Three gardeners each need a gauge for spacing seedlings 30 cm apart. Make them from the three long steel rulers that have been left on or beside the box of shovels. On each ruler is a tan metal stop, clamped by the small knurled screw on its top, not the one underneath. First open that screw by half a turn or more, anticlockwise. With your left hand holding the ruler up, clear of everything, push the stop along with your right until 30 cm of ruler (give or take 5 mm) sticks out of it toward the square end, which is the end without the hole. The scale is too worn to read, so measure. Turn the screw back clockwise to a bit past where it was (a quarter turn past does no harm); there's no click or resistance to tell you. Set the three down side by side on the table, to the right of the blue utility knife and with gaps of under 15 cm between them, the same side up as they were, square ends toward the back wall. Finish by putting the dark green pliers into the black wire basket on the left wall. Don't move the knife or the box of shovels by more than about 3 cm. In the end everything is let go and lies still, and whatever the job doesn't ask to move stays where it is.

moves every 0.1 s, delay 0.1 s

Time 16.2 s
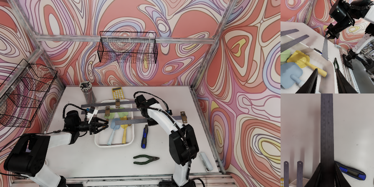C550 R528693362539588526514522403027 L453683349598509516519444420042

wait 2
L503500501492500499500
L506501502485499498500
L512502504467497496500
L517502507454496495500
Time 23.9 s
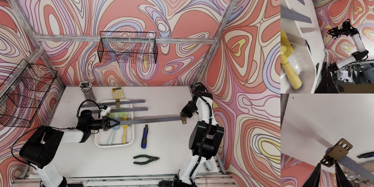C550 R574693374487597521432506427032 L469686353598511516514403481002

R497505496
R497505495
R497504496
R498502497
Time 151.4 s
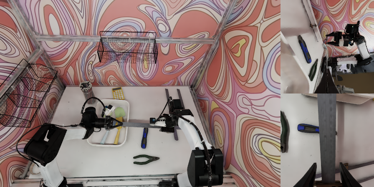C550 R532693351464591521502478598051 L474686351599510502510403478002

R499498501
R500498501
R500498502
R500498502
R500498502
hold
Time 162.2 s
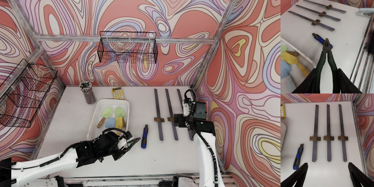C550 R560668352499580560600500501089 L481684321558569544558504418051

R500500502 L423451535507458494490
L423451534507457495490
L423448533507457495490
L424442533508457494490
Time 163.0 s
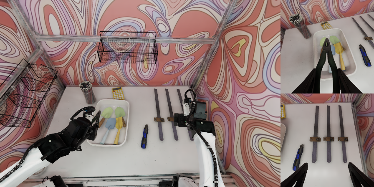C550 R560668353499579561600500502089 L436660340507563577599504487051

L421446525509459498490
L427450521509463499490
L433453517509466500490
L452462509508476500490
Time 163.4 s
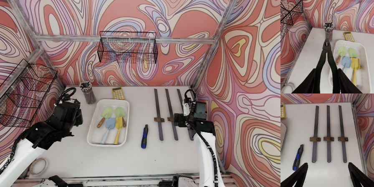C550 R560668353499579561600500502089 L413648348477560577596503527051

L468470504508484500490
L482478499507491500490
L488480498506494500490
L490479499507495500490
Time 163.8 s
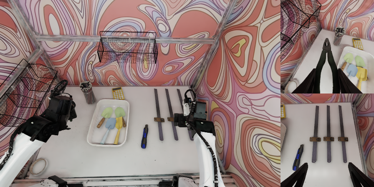C550 R560668353499579561600500502089 L405644350466559574592503540051

L491478499507495500490
L491478499507495500490
L491478499507495501490
L492481499507496501490
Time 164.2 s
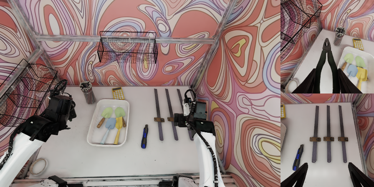C550 R560668353499579561600500502089 L405643350465558574591502541051

L494488499504497501490
L497493499503499500490
L498494499
L500496499
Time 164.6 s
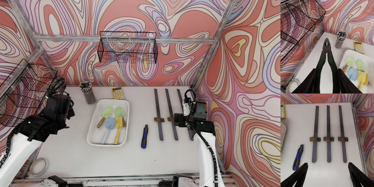C550 R560668353499579561600500502089 L403640350462555574590502544051

L501497500
L502499501
L502501502
L502501501
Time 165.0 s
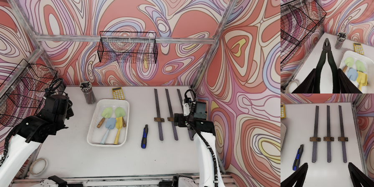C550 R560668353499579561600500502089 L402639350462554575589501545051

L502501501
L501502501
L501502500
L501502500
L501502500
L501503500
L495502500499495498490
L488501499499490496490
L473500498499479491490
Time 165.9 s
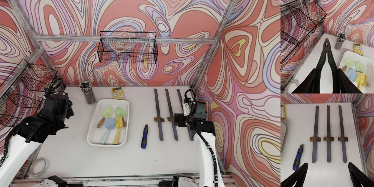C550 R560668353499579561600500502089 L402639350462554575589499546051

L461499497499469488490
L452498494500461486490
L450500491500457486490
L448503488501456487490
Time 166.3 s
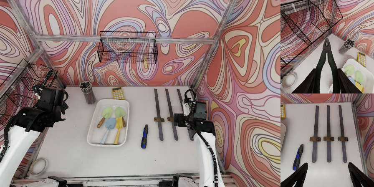C550 R560668353499579561600500502089 L392636351449558564572488568051

L448504486501455489490
L448504484502455491490
L450502483502455493490
L452504481501462495490
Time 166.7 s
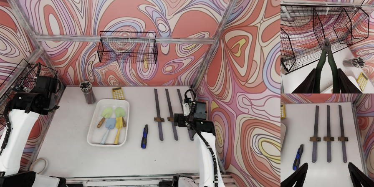C550 R560668353499579561600500502089 L377634353435563544535473590051

L450509474495467498490
L453517467489477498490
L454523462483482498490
L461533458478487493490
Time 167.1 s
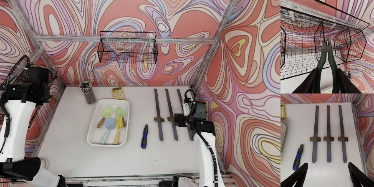C550 R560668353499579561600500502089 L368630358433561542513454588050

L467541454474489488490
L474544452471490487490
L476548451469490487490
L478550451467489491490
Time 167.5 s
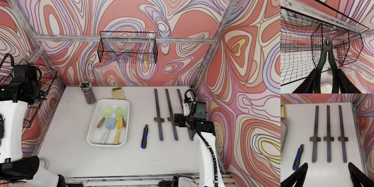C550 R560668353499579561600500502089 L364629359441565547509447585050

L478552451466489494490
L479553451465489496490
L479553451465488497490
L479553451465488497490
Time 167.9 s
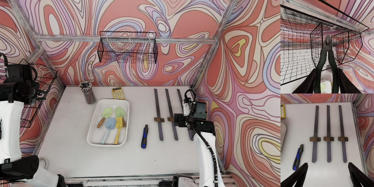C550 R560668353499579561600500502089 L364628359445567549508446584050

L479553451465488498490
L479553451465488498490
L479553451465487498490
L479553451465487498490
L479552451465487498490
L479552451465487498490
L479552451465487498490
L479552451465487498490
L479552451465487498490
L479552451465487498490
L500500500500500500490
hold
L499502498
L498503498
L500501497499499501490
L502500497499499502490
L506497497499499505490
L509494496500499507490
L513492495500499509490
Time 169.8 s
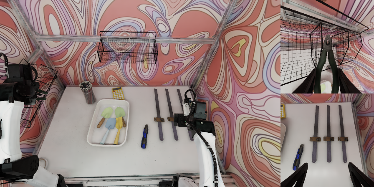C550 R560668353499579561600500502089 L365628359444567549509446584050

L513490494501498510490
L508491490500495510490
L503494486500493509490
L497500482497490508490
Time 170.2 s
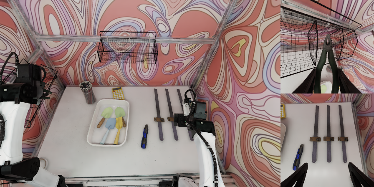C550 R560668353499579561600500502089 L370626360439561550515447583050

L495505478495489507490
L494508476493488507490
L494511475491488506490
L492513475491488505490
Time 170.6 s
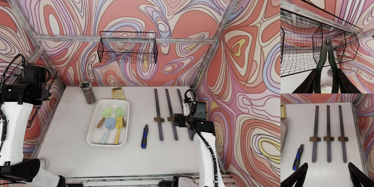C550 R560668353499579561600500502089 L369626357432559544511449585050

L490514476490489503490
L488517479490490501490
L486519480490491499490
L485521482490492498490
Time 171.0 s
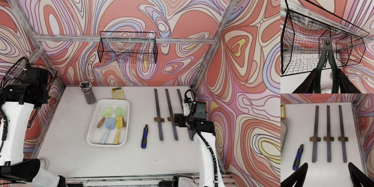C550 R560668353499579561600500502089 L368628352429560537504451587050

L484522482489492497490
L487521483490494496490
L490521484490494496490
L493520487491496496490
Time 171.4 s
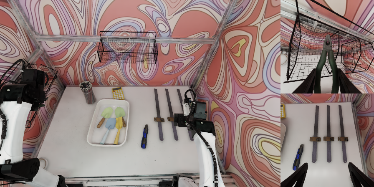C550 R560668353499579561600500502089 L363631349428563529497455589050

L496516488491497496490
L498514490492498497490
L499512491493498498490
L499511492493499499490
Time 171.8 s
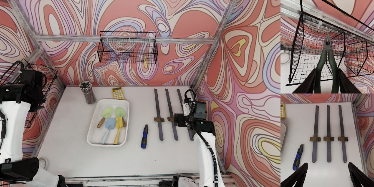C550 R560668353499579561600500502089 L362633348429565526494457590050

L499510492493499499490
L499510492493499499490
L499509493494499499490
L500507495495499499490
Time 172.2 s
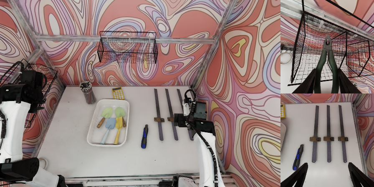C550 R560668353499579561600500502089 L362634347429566525493459591050

L500506498497499500490
L500503499
hold
hold
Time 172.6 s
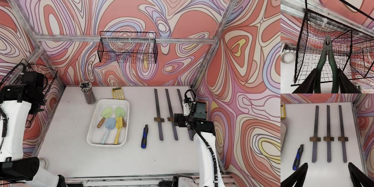C550 R560668353499579561600500502089 L362636346429567522492462592050

hold
L499499501500500499490
L499500501501500498490
L498502502501500495490
L497502502503500492490
L497502503503500490490
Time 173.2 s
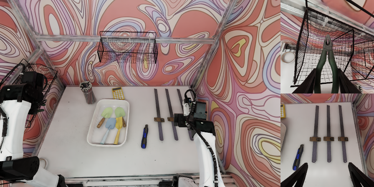C550 R560668353499579561600500502089 L361637345431569521490463592050

L498502504504500489490
L500503505504501488490
L501504505503502487490
L501504505503502487490
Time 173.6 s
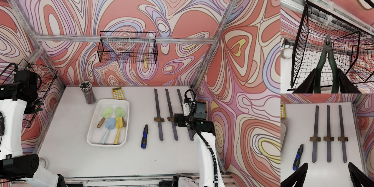C550 R560668353499579561600500502089 L359638346437575521484461591050

L501504506503502487490
L502504505503503488490
L503505505503503489490
L503504505503503490490
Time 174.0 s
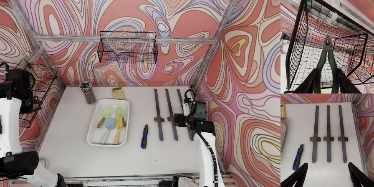C550 R560668353499579561600500502089 L358640346445580522478460589050

L503504505502503490490
L504504506501504492490
L504503505501504494490
L505502504501504495490
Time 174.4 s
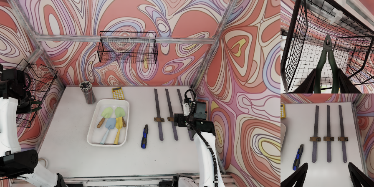C550 R560668353499579561600500502089 L357640346450583524475460588050

L505502504501504496490
L506501504501504496490
L506501504500504497490
L505501504500503497490
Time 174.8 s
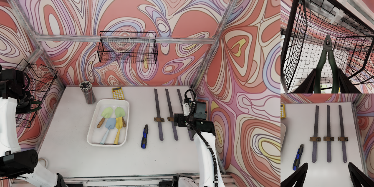C550 R560668353499579561600500502089 L357641347452584524475460588050

L504501503
L503501502
L502501500
hold
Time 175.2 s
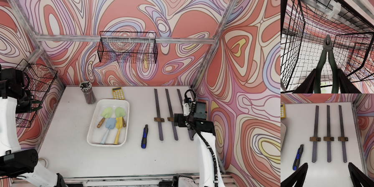C550 R560668353499579561600500502089 L358641348454585526476460589050

hold
L500501499500500500516
L500501499500500500516
L500501499500500500514
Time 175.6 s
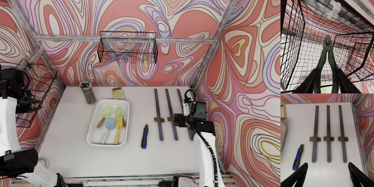C550 R560668353499579561600500502089 L358641348454585526476460589057

hold
hold
hold
L500497499500500503500
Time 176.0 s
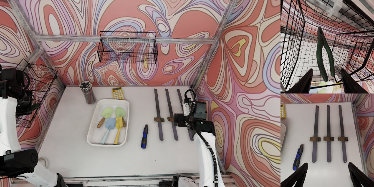C550 R560668353499579561600500502089 L358641348455585526476461589064

L500495499500500505500
L501491498500500509500
L503487497499500512500
L504483497500500515500
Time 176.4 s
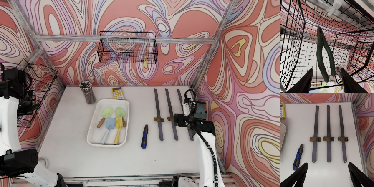C550 R560668353499579561600500502089 L359642348453585524478462590064

L502480495500499517500
L501479493501498517500
L500479492501498518500
L500480492500498518500
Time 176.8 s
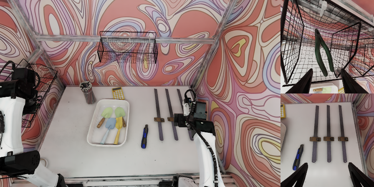C550 R560668353499579561600500502089 L362639348443578524487462592064

L501479493501499518500
L505481494501503516500
L509484494500507514500
L513485496500512513500
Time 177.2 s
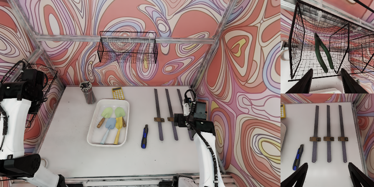C550 R560668353499579561600500502089 L365636348434571525496463593064

L515486498500516512500
L517488500499517512500
L518488502499518512500
L519489503499518512500
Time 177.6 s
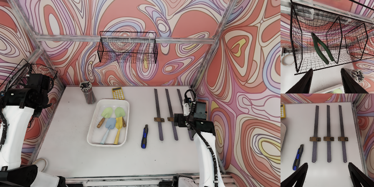C550 R560668353499579561600500502089 L371635347433566534515467593064

L519490503499519512500
L518489503499519511500
L519488503500518511500
L519488504500518511500
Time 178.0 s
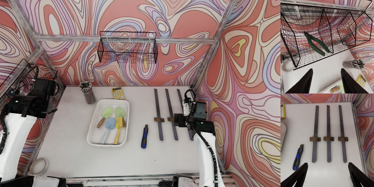C550 R560668353499579561600500502089 L378634347436562545536473589064

L520490504499519511500
L519491504499519510500
L520490504499519510500
L519490504500516509500
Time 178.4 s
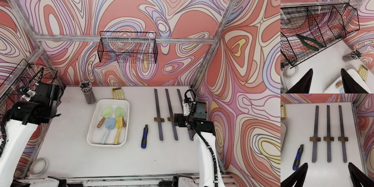C550 R560668353499579561600500502089 L385634348440559555556481581064

L517491504501515507500
L511493504501510505500
L506493503502506503500
L504492503503503501500
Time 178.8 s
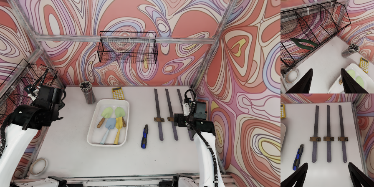C550 R560668353499579561600500502089 L389634348444556561567488573064

L503493502503502500500
L502494501504501500500
L502494502504501499500
L502494501503501499500
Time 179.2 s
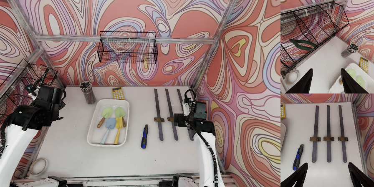C550 R560668353499579561600500502089 L390633349445556562569488572064

L501495501
L501497501
L501497500
L501498500
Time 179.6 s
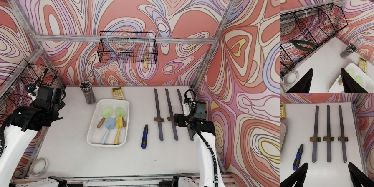C550 R560668353499579561600500502089 L390632349446555563569487571064

L500498500
L500498500
L500498500
hold
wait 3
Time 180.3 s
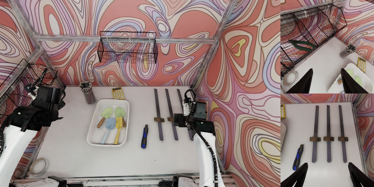C550 R560668353499579561600500502089 L390632349446555564569486571064

hold
hold
hold
hold
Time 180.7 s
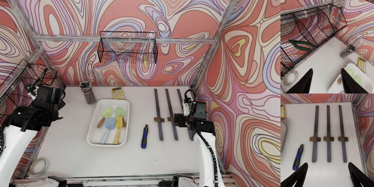C550 R560668353499579561600500502089 L390632349446555564569486571064

hold
hold
hold
hold
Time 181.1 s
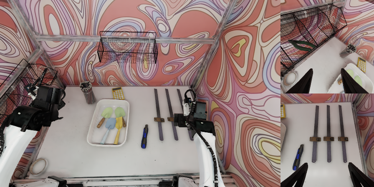C550 R560668353499579561600500502089 L390632349446555564569486571064

hold
hold
hold
hold
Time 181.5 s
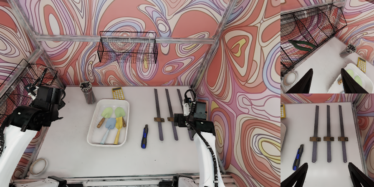C550 R560668353499579561600500502089 L390632349446555564569486571064

done
